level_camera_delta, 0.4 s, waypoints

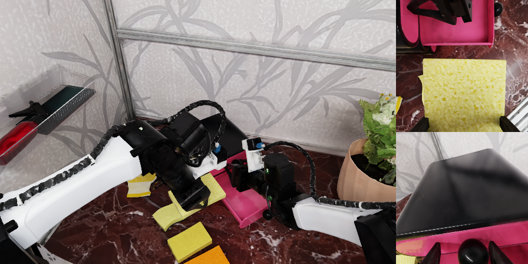R 112 607 530, -51 31 80, 86 21 47, 52. L -5 532 374, 35 91 20, 50 -1 -87, 62. Camera 760, 0 66 75, 100 0 0

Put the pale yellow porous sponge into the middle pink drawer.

R581494370500502499501 L500500500500500500496
